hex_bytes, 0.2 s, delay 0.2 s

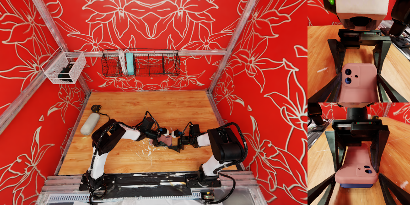R 116 836 367, -90 41 15, 16 -1 99, 93. L 89 826 370, 90 42 -15, -17 0 -99, 74. Camera 866, 0 76 65, 100 0 0

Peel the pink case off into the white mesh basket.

80480A7FD8028027F3012800800800800800800A5A
